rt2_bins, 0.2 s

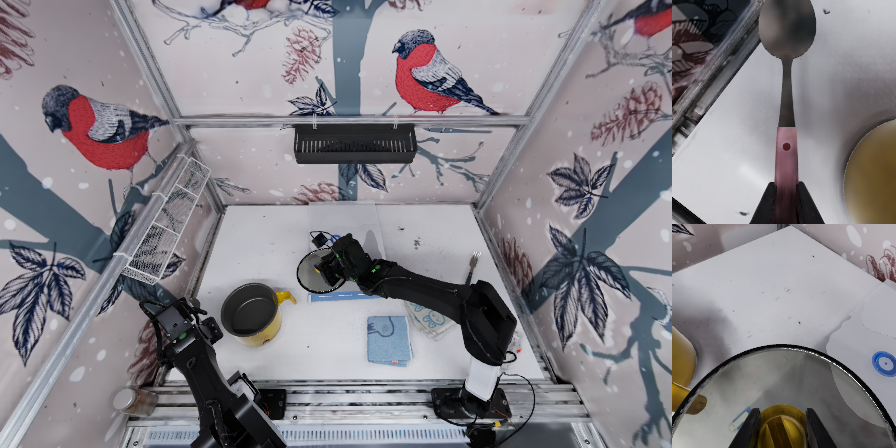R 350 110 168, 53 62 -58, 77 -64 1, 27. L 163 446 82, 38 27 -88, 59 -80 1, 15. Camera -98 64 897, 64 0 -77, -1 -100 0

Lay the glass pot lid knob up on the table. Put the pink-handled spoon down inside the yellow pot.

0 148 90 123 127 128 110 255 126 106 169 120 140 109 255
